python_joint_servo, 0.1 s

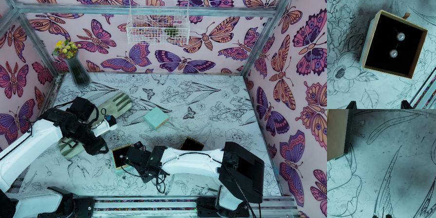R joints 70 95 58 -41 9 36, 137 -15 56, 21 12 -97, 54 -84 1, 9. L joints -19 75 58 -65 20 28, 203 170 141, 0 -37 -93, -76 -61 24, 44. Camera -93 -48 851, 56 -3 -83, -1 -100 3
right.servo_j([1.215, 1.664, 1.005, -0.723, 0.164, 0.623])
right.gripper.move(0.009)
left.servo_j([-0.338, 1.313, 1.015, -1.134, 0.344, 0.492])
left.gripper.move(0.044)

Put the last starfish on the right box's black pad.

right.servo_j([1.120, 1.572, 1.011, -0.844, 0.133, 0.461])
right.gripper.move(0.005)
left.gripper.move(0.045)
